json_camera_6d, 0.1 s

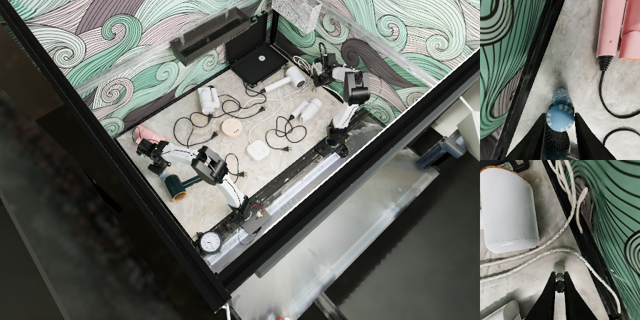R 429 -434 1723, -17 -1 99, 95 -28 16, 12. L -383 39 1457, -28 32 91, 45 -79 42, 39. Camera 1401, 1 -45 -89
{"right": {"position": [0.429, -0.434, 1.723], "rotation": [-0.271, -0.961, -0.060, 0.948, -0.277, 0.158], "gripper": 0.012}, "left": {"position": [-0.383, 0.039, 1.457], "rotation": [-0.848, -0.524, -0.079, 0.449, -0.790, 0.416], "gripper": 0.039}}

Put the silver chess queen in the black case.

{"right": {"position": [0.427, -0.444, 1.684], "rotation": [-0.271, -0.961, -0.058, 0.948, -0.277, 0.158], "gripper": 0.000}, "left": {"position": [-0.388, 0.031, 1.449], "rotation": [-0.841, -0.531, -0.104, 0.449, -0.792, 0.413], "gripper": 0.036}}
